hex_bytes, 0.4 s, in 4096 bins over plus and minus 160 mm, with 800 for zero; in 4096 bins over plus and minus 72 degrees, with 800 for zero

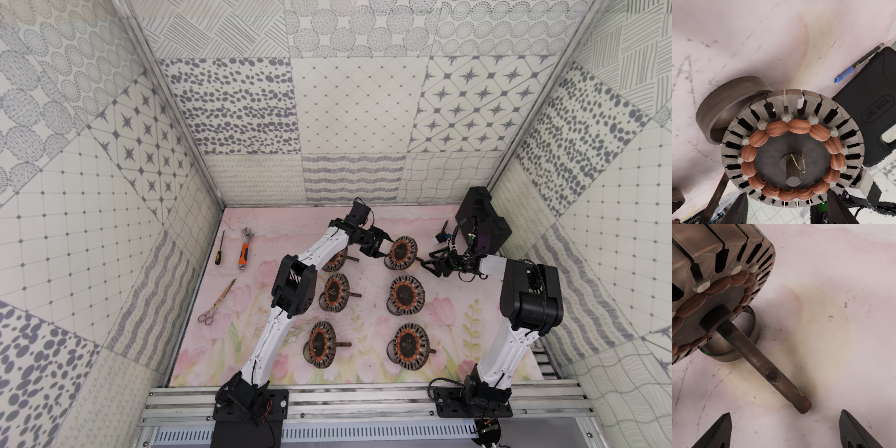R 339 862 533, -67 57 47, 67 21 71, 64. L 184 811 553, 81 58 3, 42 -62 67, 50. Camera 906, 0 77 63, 100 0 0

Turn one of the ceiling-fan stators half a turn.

7FD7FE7FE80080080453F7F58038048008008007B3
